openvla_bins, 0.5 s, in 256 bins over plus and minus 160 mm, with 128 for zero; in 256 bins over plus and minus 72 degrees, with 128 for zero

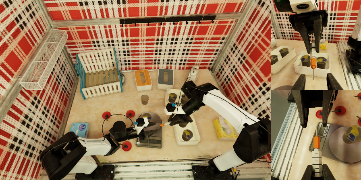R 184 163 740, -64 66 40, -24 -66 71, 14. L 95 189 727, 97 -20 12, 23 76 -61, 32. Camera 885, -3 -62 -79

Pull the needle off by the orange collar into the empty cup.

128 128 128 128 128 128 0 155 126 132 127 129 130 89
